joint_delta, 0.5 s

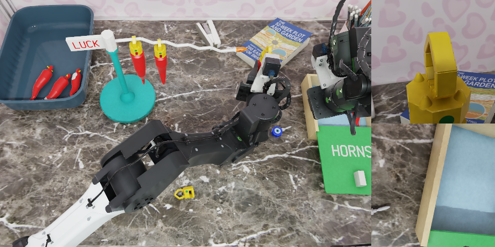R joints 4 84 66 -47 11 -10, 350 -309 143, 42 -15 -90, 16 -96 23, 35. L joints -58 149 105 48 -47 4, 459 -182 133, 98 -18 3, -18 -98 -2, 26. Camera -2 3 716, 46 1 -89, 1 -100 0

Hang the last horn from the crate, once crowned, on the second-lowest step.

R430668616436591545501 L525516512481472472474
